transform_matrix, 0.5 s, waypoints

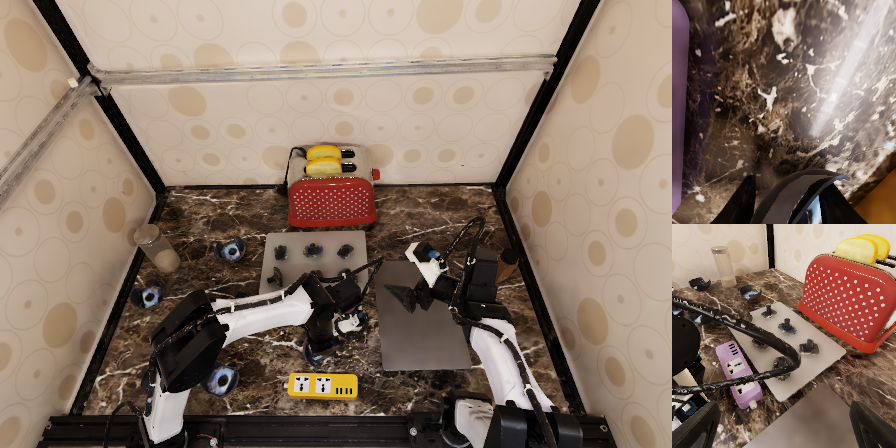R 294 -213 185, 59 74 -31, 78 -62 0, 93. L 199 -24 21, -1 0 -100, -96 -27 1, 46. Camera -110 -72 903, 61 0 -79, -4 -100 -3
right matrix: 0.198 0.781 0.592 0.294 0.242 -0.624 0.743 -0.213 0.950 -0.004 -0.313 0.185; gripper: 0.093
left matrix: 0.273 -0.962 -0.011 0.199 -0.962 -0.273 -0.004 -0.024 0.001 0.012 -1.000 0.021; gripper: 0.046

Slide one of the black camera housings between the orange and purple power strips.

right matrix: 0.199 0.781 0.592 0.294 0.242 -0.624 0.743 -0.213 0.950 -0.004 -0.313 0.185
left matrix: 0.272 -0.962 -0.005 0.199 -0.962 -0.272 -0.005 -0.024 0.003 0.006 -1.000 0.021; gripper: 0.040
